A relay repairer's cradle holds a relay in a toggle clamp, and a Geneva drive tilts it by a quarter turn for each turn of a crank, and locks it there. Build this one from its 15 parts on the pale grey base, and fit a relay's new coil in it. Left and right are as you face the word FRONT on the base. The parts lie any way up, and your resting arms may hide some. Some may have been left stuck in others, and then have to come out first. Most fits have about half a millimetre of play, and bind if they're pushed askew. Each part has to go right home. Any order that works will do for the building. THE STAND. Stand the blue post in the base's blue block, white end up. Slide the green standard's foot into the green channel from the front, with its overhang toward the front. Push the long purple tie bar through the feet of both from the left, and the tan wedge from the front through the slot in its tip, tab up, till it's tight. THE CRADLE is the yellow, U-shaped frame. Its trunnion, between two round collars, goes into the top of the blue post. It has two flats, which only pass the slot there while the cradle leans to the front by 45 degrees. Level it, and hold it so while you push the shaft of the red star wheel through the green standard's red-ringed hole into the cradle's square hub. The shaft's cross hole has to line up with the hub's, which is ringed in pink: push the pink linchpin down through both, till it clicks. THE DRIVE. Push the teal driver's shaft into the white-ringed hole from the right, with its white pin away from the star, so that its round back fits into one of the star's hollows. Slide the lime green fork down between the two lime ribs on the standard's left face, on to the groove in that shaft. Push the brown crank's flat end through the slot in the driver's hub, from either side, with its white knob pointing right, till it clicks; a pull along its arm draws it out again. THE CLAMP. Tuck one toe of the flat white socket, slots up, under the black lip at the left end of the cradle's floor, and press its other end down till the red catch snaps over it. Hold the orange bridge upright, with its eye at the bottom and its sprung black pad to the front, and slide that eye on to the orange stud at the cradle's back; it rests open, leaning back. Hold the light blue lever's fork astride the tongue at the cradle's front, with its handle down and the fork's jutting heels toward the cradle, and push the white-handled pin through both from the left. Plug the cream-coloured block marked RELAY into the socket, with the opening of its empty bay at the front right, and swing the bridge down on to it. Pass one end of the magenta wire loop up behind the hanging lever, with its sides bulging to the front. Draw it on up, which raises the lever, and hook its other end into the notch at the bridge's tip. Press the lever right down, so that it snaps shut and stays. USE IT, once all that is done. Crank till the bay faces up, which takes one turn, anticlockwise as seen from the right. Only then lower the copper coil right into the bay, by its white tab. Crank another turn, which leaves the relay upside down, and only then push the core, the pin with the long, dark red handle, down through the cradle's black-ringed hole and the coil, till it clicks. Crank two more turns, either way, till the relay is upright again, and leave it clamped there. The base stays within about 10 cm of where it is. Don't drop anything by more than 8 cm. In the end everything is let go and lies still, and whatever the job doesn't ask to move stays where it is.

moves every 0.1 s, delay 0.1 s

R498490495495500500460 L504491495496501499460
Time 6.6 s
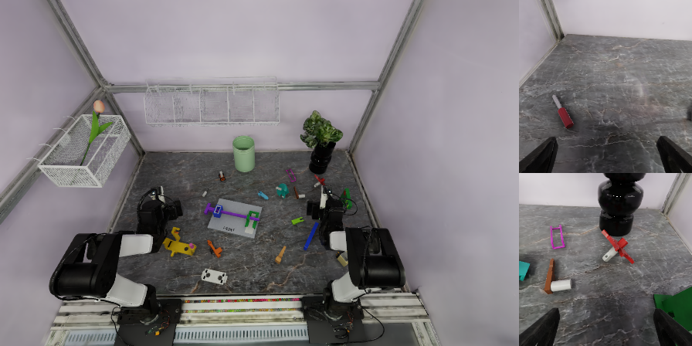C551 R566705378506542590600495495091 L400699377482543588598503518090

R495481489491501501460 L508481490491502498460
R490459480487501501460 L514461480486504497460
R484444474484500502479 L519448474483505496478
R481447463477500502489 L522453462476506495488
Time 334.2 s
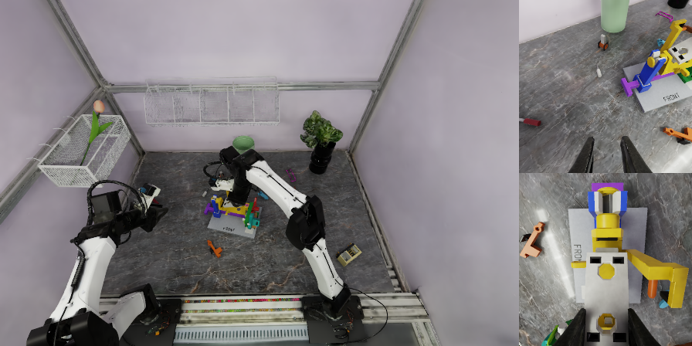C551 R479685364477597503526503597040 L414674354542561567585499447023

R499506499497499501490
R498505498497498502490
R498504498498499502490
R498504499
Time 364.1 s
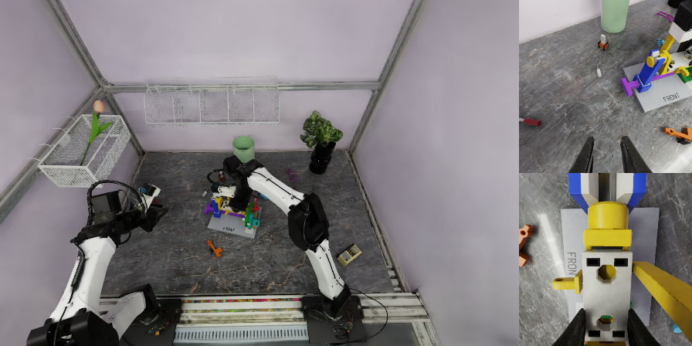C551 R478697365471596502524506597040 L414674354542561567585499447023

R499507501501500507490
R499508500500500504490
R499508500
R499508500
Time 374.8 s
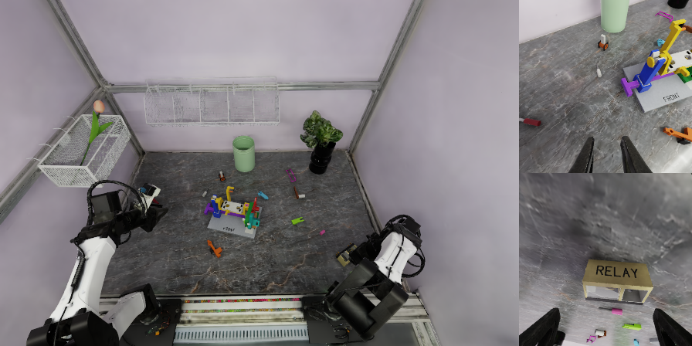C551 R589703321491596525417507445090 L414674354542561567585499447023

R496510495498504504500
R495508495498503504500
R494508495497503504500
R494508494497502504500
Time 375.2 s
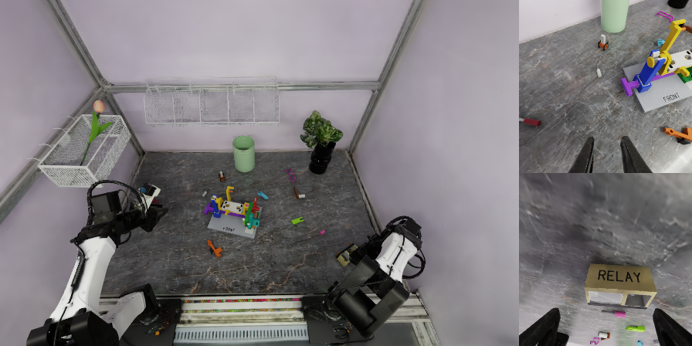C551 R590704321491596526415507447090 L414674354542561567585499447023

R493508494497502504500
R494506495498502503500
R497503497
R498501498
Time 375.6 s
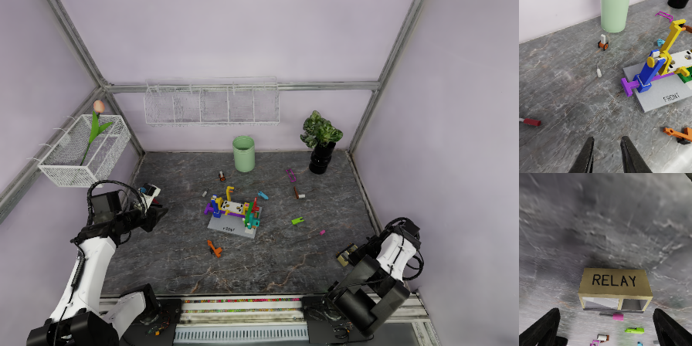C551 R589706321490596524415504448090 L414674354542561567585499447023

R499500499
hold
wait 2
R498507499498500500500
R497513498
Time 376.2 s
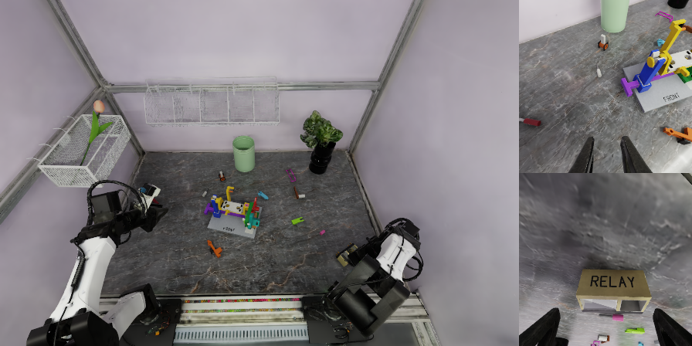C551 R589706320489596524414503449090 L414674354542561567585499447023

R498517498497500500500
R500513500
R502511503
R502509504
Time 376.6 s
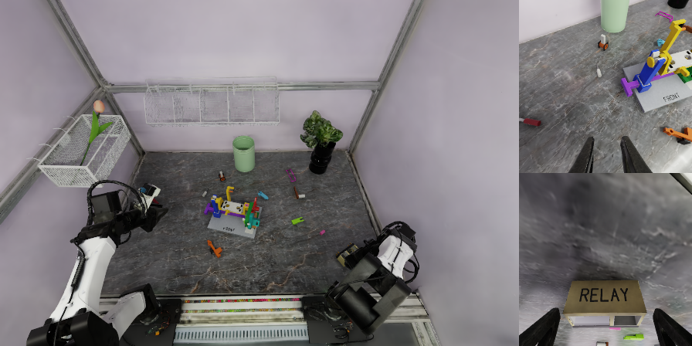C551 R587710319487597522413500450090 L414674354542561567585499447023

R501510504
R501509504
R501509504
R501509504499498499500
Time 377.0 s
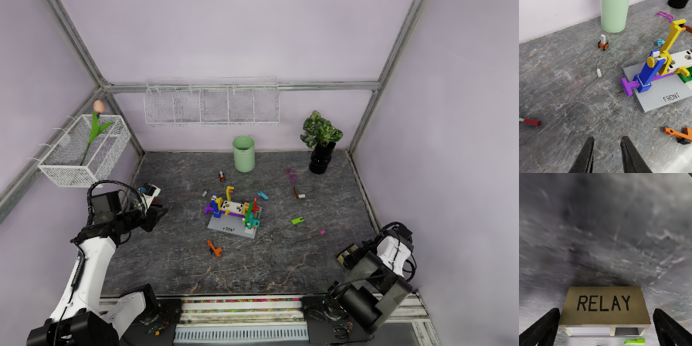C551 R587713320487597523413500450090 L414674354542561567585499447023

R501507503
R502504503
R501502502
R501501502
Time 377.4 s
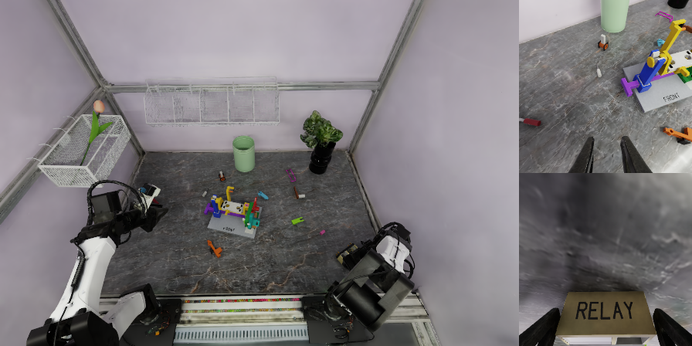C551 R587715320487597522413500450090 L414674354542561567585499447023

R501502501
R500501501
hold
hold
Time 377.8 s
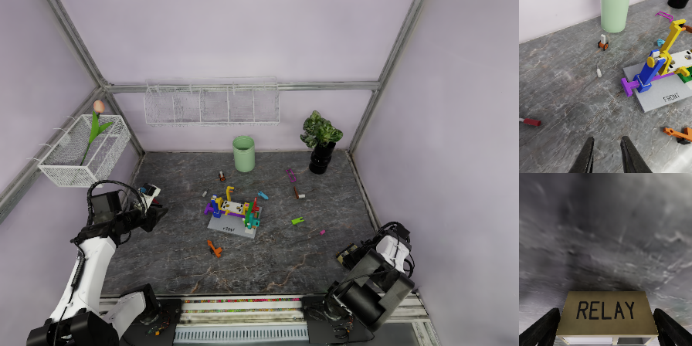C551 R587715321487597522414500449090 L414674354542561567585499447023

hold
hold
hold
hold
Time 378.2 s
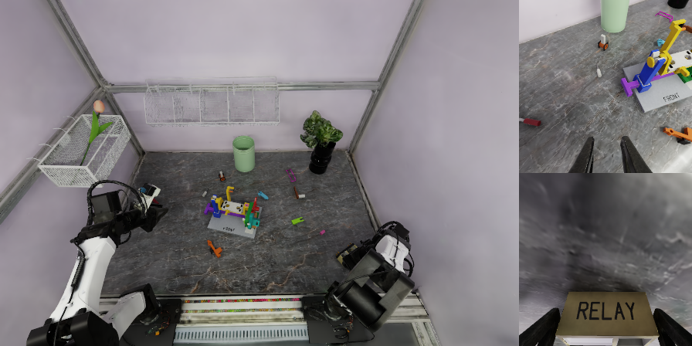C551 R587715321488597522414501449090 L414674354542561567585499447023

R500500500500500500460
R500500500500500500460
R500500500500500500460
R500500500500500500460
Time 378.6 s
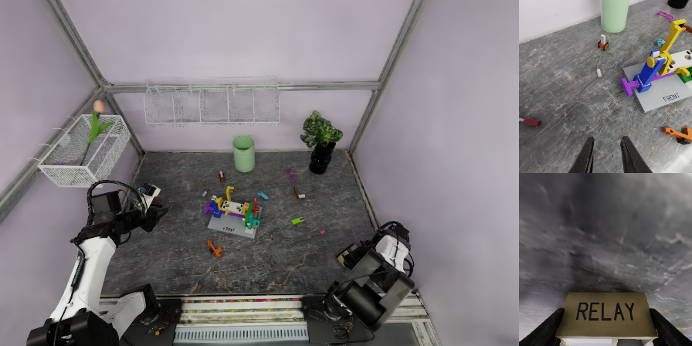C551 R587715320488597521414501449080 L414674354542561567585499447023

R500500500500500500460
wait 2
R498490499500500501490
R495480498499500502490
R496473499
R499468502
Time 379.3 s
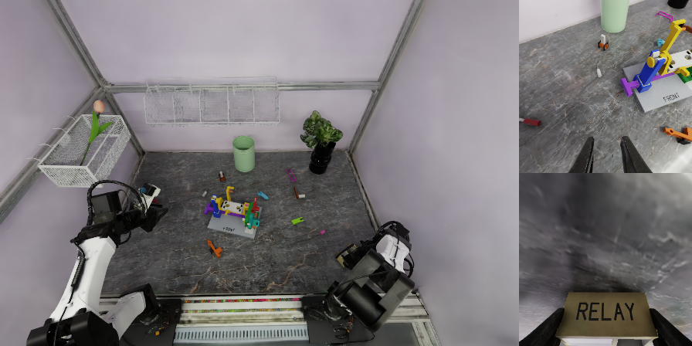C551 R586713320487597520414499449080 L414674354542561567585499447023

R499476501
R498485499
R496492498
R498492500
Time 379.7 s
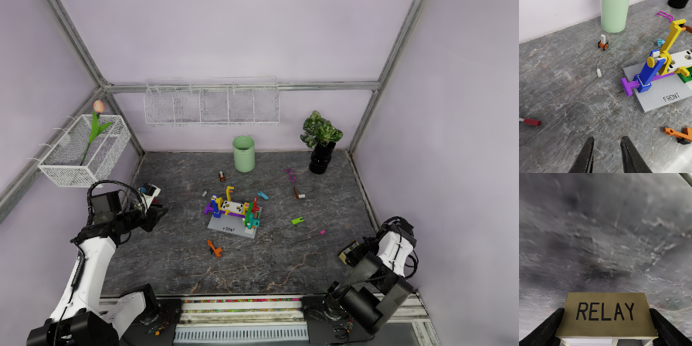C551 R587708320486597520414498449080 L414674354542561567585499447023

R500492501
R500492502
R501493502
R501495502
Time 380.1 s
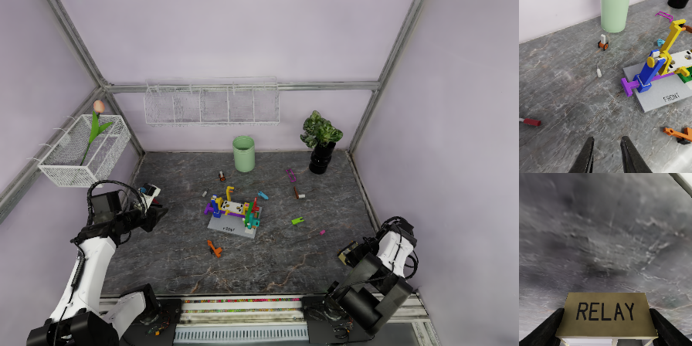C551 R586707320486597519414498449080 L414674354542561567585499447023

R500498501
hold
hold
R500498503506499497490
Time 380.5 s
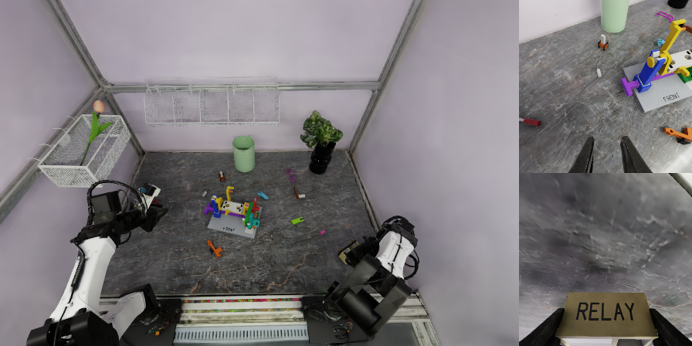C551 R586707320486597520414498449080 L414674354542561567585499447023

R500496505510497494490
R497492509516494490490
R494491511518491489490
R493487515519489487490
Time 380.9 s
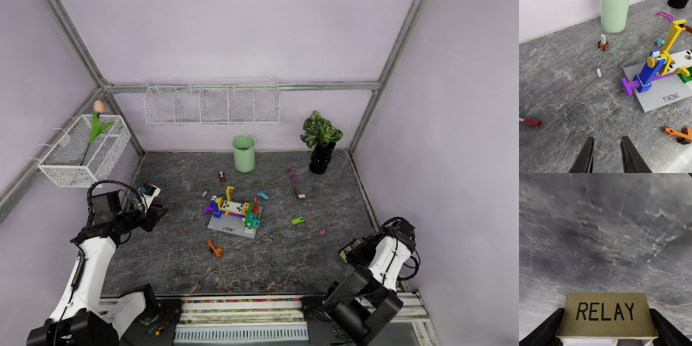C551 R586704321493596529415510448080 L414674354542561567585499447023

R495483520519488485490
R495480524518486483490
R496478526516487482490
R496476528514487481490
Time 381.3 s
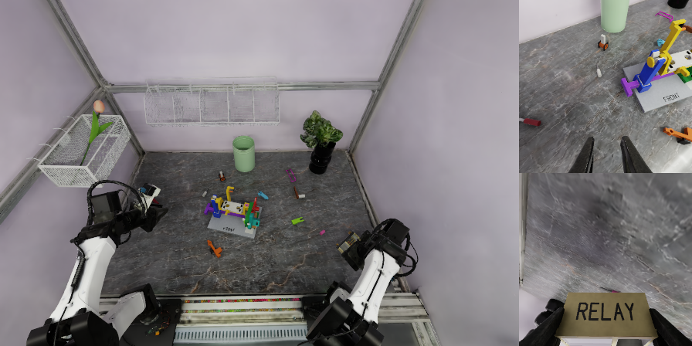C551 R582697325503589545425532442080 L414674354542561567585499447023

R498473529513488479490
R498469531513489478490
R498462534514489477490
R496456537514489477490
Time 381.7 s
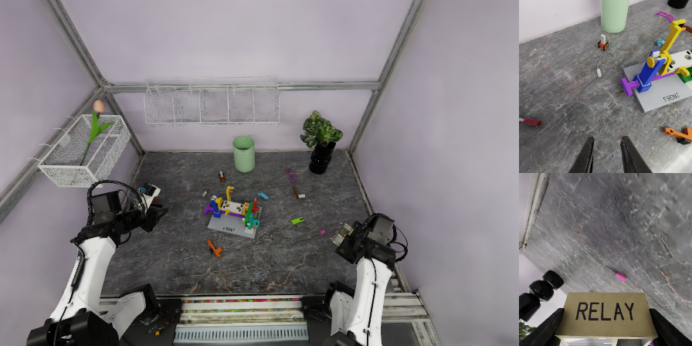C551 R576690331508583555443549434080 L414674354542561567585499447023

R494453538514490476490
R491454538513490477490
R488456536512491477490
R486457535512491477490
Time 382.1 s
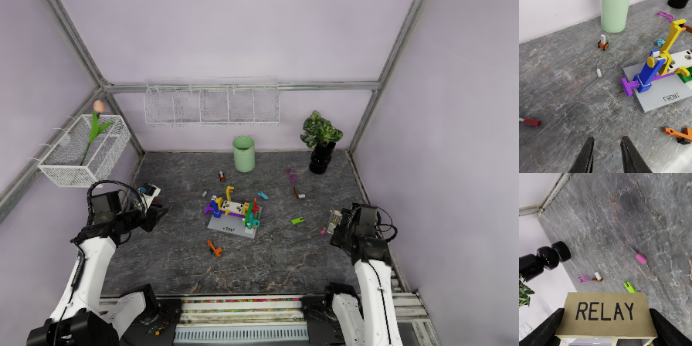C551 R568679339511576565468564430080 L414674354542561567585499447023

R482458535512490477490
R479457534512490477490
R476456533512490477490
R474458530512490477490
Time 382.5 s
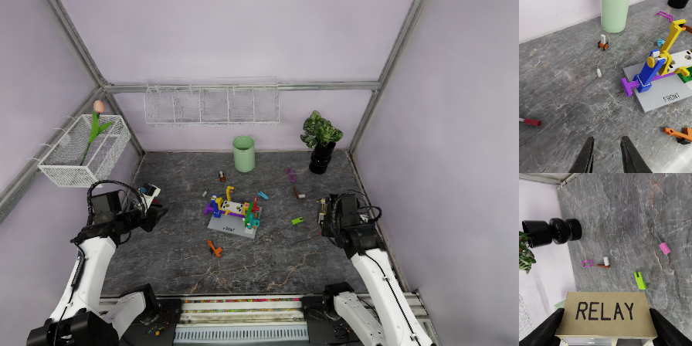C551 R558670346513570570494571430080 L414674354542561567585499447023

R474462527511491478490
R483469521510495482490
R481470520510495483490
R478472519509495483490
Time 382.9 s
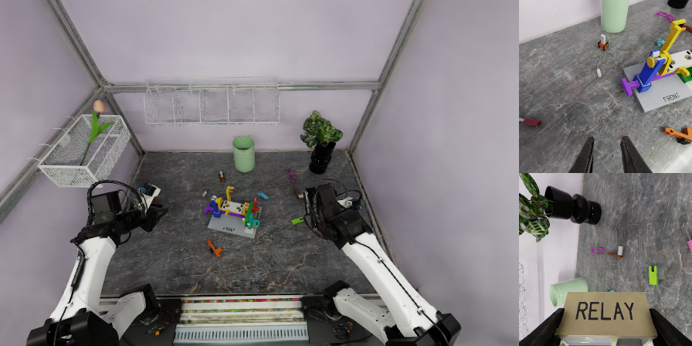C551 R547662351514565575518573434080 L414674354542561567585499447023

R475473518508494484490
R473474517508494484490
R472476515508494483490
R472478514508494483490
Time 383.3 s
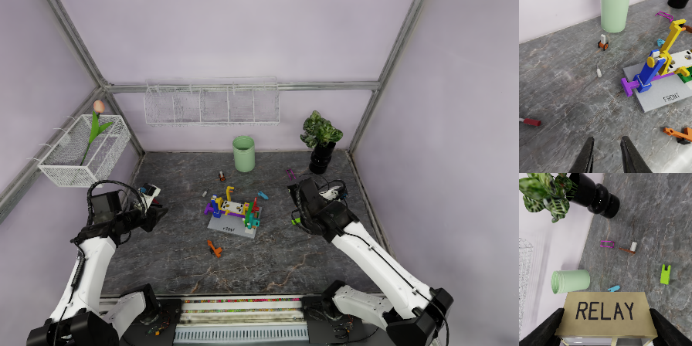C551 R537657354514560579534572439080 L414674354542561567585499447023

R469479513508494483490
R468479513508494483490
R468480512509494484490
R466482511509494483490
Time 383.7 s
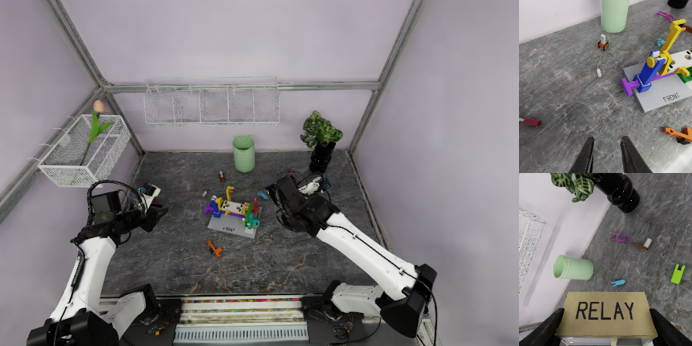C551 R524653356512556582551567447080 L414674354542561567585499447023

R465484510509495483490
R463484510509495483490
R463487509509495483490
R463490507509495482490
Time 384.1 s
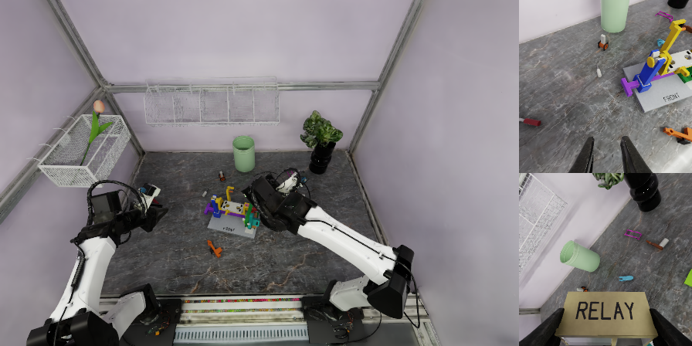C551 R511650357511551585566560455080 L414674354542561567585499447023

R464491507509495483490
R462493507510496483490
R461495507510496484490
R461496507511497485490
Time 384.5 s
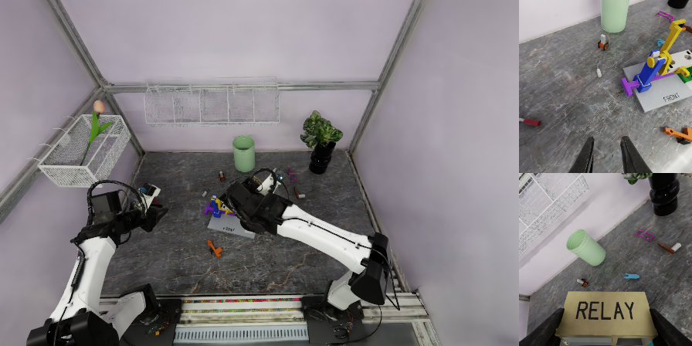C551 R498651357510547588579550464080 L414674354542561567585499447023

R461501507511497485490
R461505508511497485490
R464507508511498485490
R467512509511498485490
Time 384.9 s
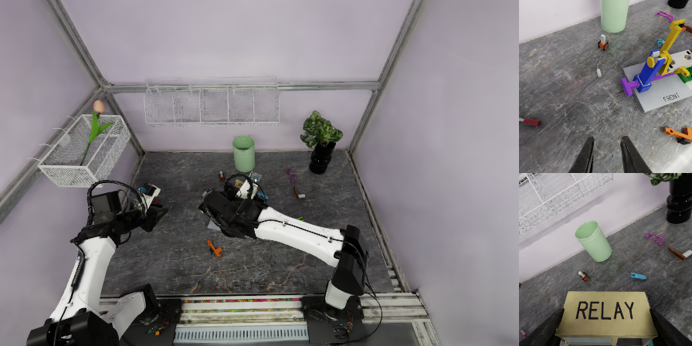C551 R486655357510542590589537473080 L414674354542561567585499447023

R469517509511499485490
R471520510511500485490
R477527512510501485490
R483529513509502486490
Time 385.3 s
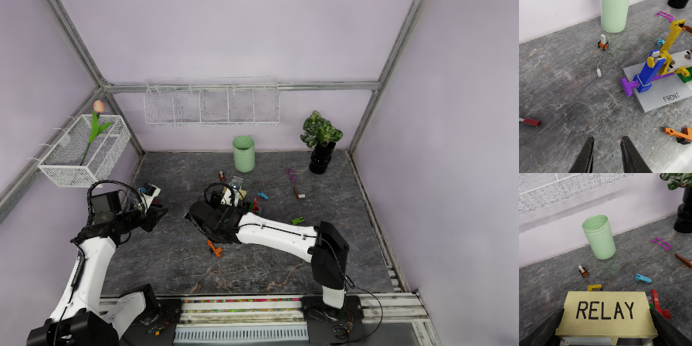C551 R476663359512536592595523479080 L414674354542561567585499447023

R490527513508503488490
R494524512507503489490
R497519511507504492490
R500516510506504493490
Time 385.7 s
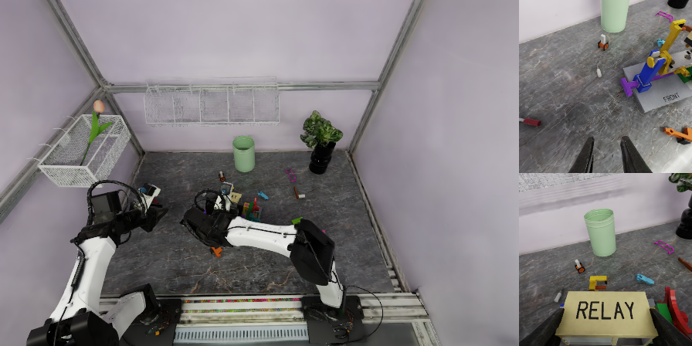C551 R472672361514533593597512481080 L414674354542561567585499447023

R503514510506504494490
R504514509505504494490
R504514508505504495490
R504514509505505495490
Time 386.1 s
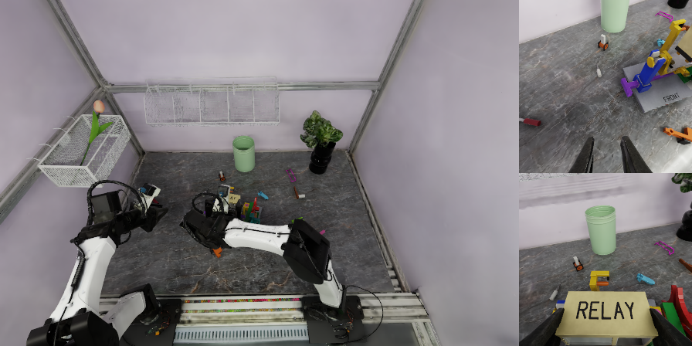C551 R471676362515532594598508481080 L414674354542561567585499447023

R505513509505505495490
R506513509505505495490
R506511509505505496490
R506508508505504496490
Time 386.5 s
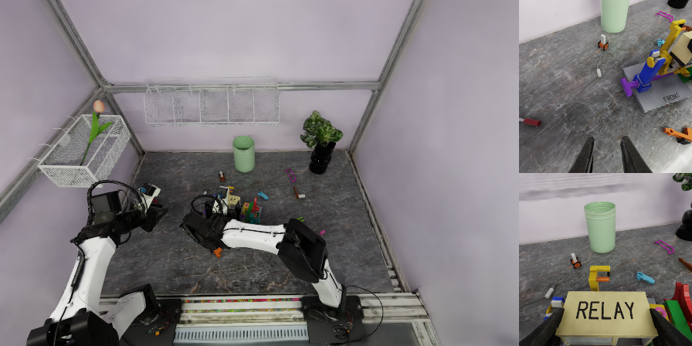C551 R471679362516532593598505481080 L414674354542561567585499447023

R506507508505504497490
R506505507505504497490
R506505507505504497490
R506505506505504497490
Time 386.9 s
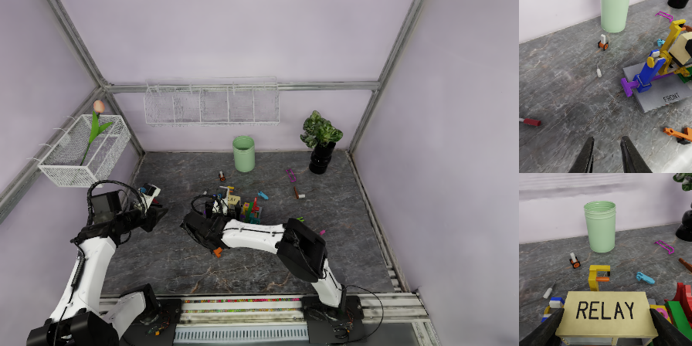C551 R471680363517532593598504481080 L414674354542561567585499447023

R506505506505504498490
R506504505504504498490
R504502504503503499490
R502499502
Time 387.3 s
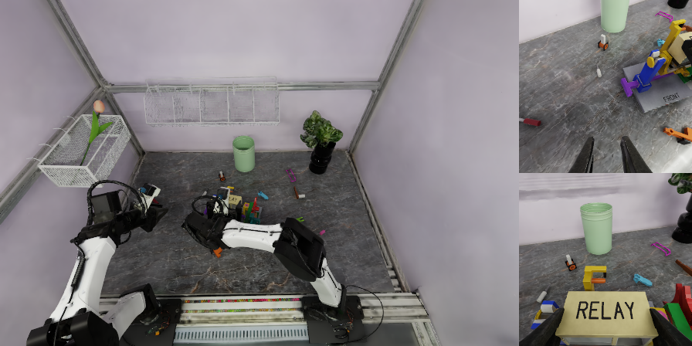C551 R472682364520529594598503478080 L414674354542561567585499447023

R500498500
hold
hold
hold
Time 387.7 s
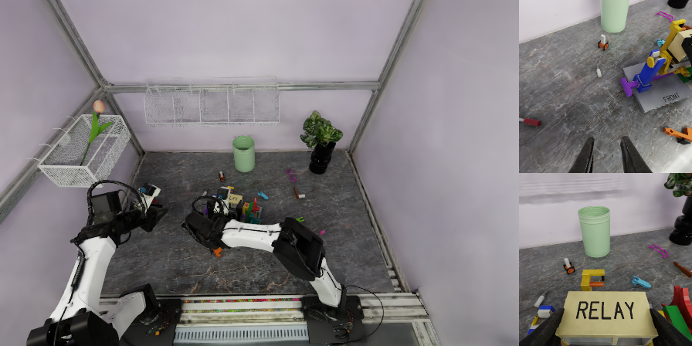C551 R473681365521527594597503477080 L414674354542561567585499447023

hold
R500502500
R501505502498500500490
R501506502
R501508503497500499490
R501509503497500499490
R501508503497499499490
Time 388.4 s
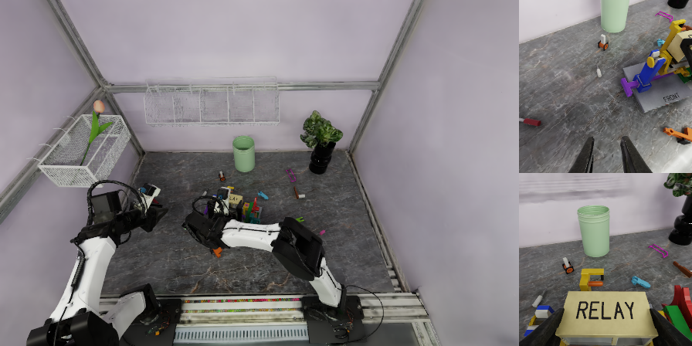C551 R473682365522527594597502477080 L414674354542561567585499447023

R500506502
R499505501498499501490
R498505500
R498505500
R498505500
R498505500
R498504500
R498504500
R499504500
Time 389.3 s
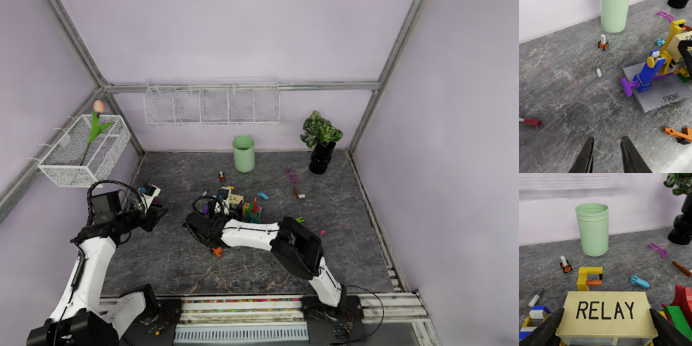C551 R473683365522528593597501476080 L414674354542561567585499447023

R499503500
R500502500
hold
hold
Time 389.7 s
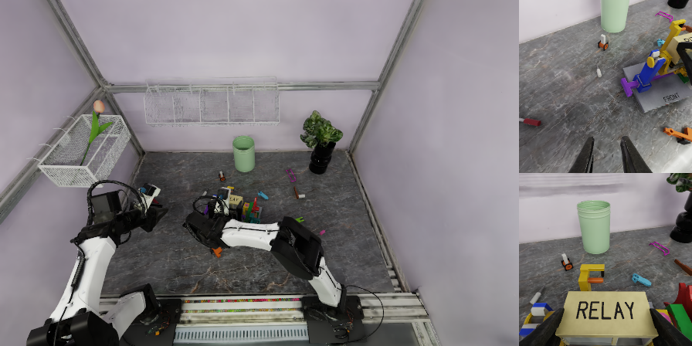C551 R473684365521529593597501477080 L414674354542561567585499447023

hold
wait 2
R500502500
R500504500499500501490
R500506500
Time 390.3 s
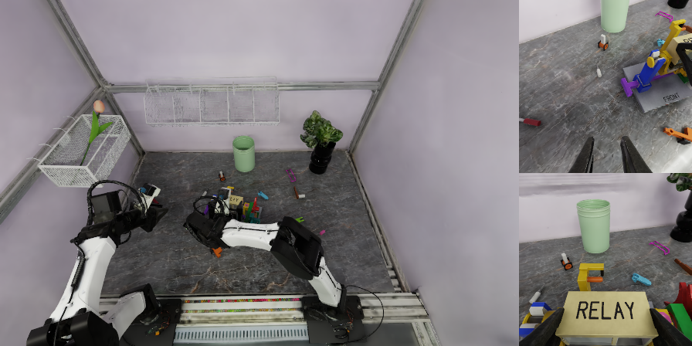C551 R473685365521529593597501477080 L414674354542561567585499447023

R500507500
R500507501
R501507501
R500503501
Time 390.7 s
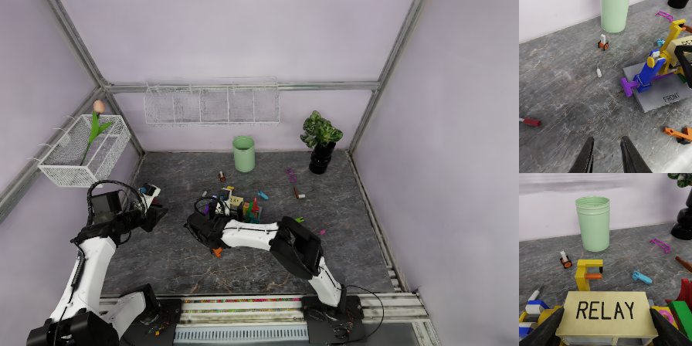C551 R473686365521530593597502477080 L414674354542561567585499447023

R500499501
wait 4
R499502499
R498504497
R498506496
R498504497
R498503498
R498503498
R498503498
R498503498
R498503498
R498503498
R498503498
R499503498
R499503499
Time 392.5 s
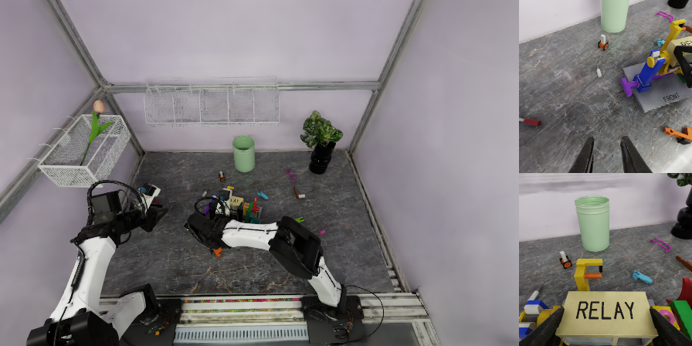C551 R473686365522530593597502477080 L414674354542561567585499447023

R499503499
R499503499
R500503499
R500503499
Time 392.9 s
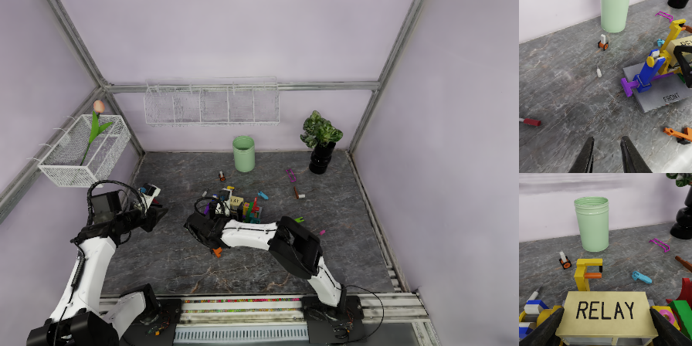C551 R473686366522529593597502476080 L414674354542561567585499447023

R500503499
R500503499
R500503499
R500503499
R500503499
R500501500500500500514
R499500500500500500509
R500500500500500500508
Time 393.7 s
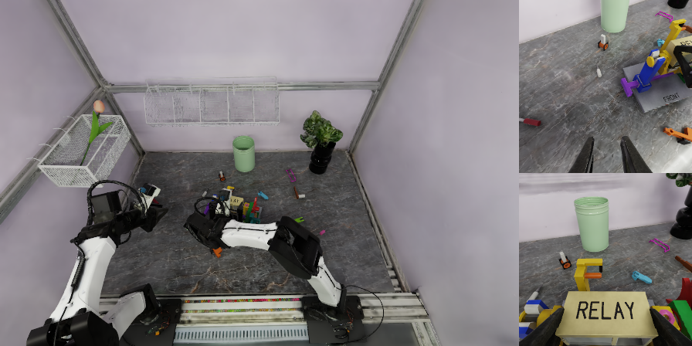C551 R473687366522530593597503476084 L414674354542561567585499447023

R501497500
R500494494
R499491488500500498500
R498488481
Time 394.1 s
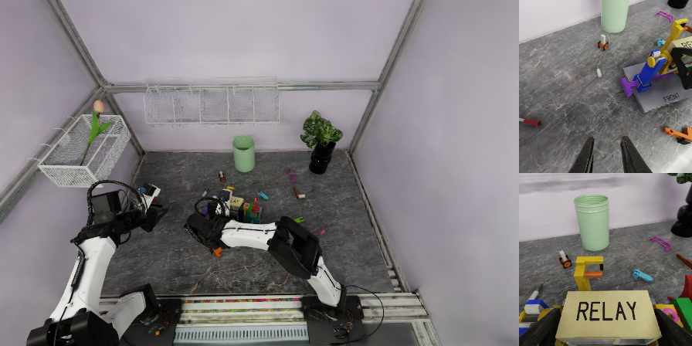C551 R473687365522530593597503476088 L414674354542561567585499447023

R497484476500500497500
R497475476499503499500
R499465478498506503500
R513459483493512505500
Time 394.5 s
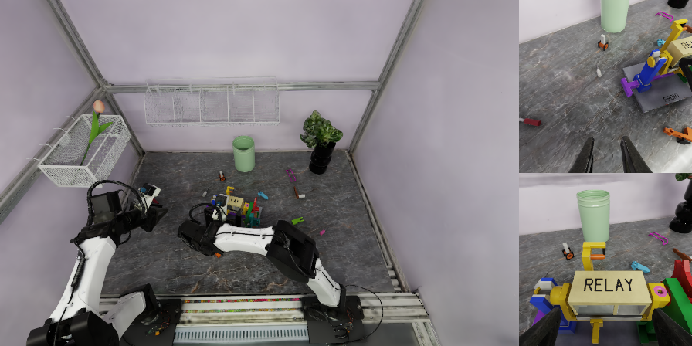C551 R470685358522533592597503476088 L414674354542561567585499447023

R530459486489516505500
R548469491486519505500
R559479494485520504500
R551488497488516501500
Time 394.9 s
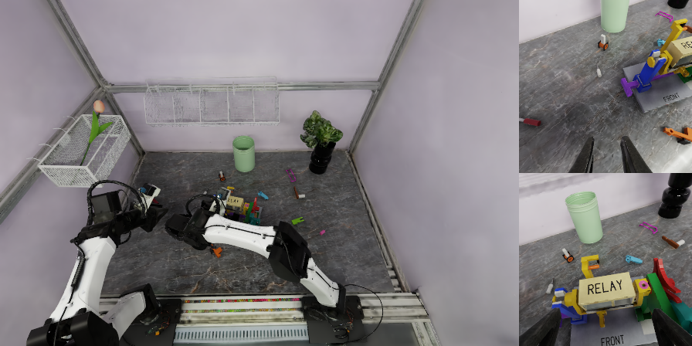C551 R473676355529545584592511462088 L414674354542561567585499447023

R549486500490514505500
R547481500492513509500
R547480501493512510500
R550481502494511510500
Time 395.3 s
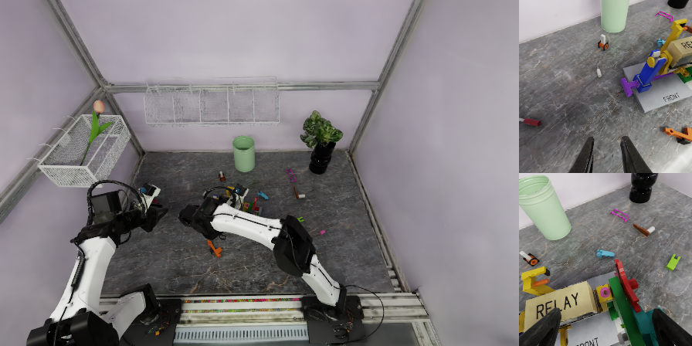C551 R486678355541557571584508446088 L414674354542561567585499447023

R550487504494511509500
R549493503494510509500
R534492504497507508500
R532494505497506509500
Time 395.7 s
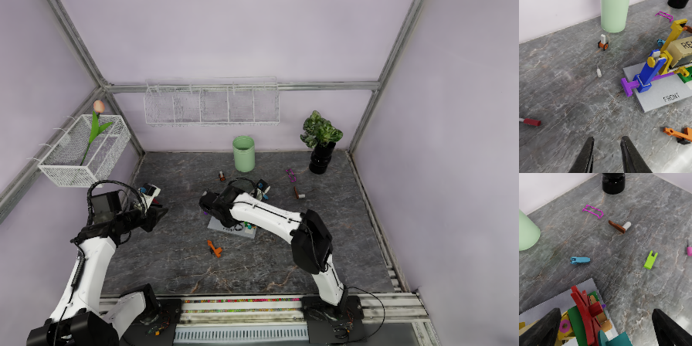C551 R502679356546566559574508434088 L414674354542561567585499447023

R533496507497506510500
R539500508496508511500
R542501510496508511500
R539503510497508511500
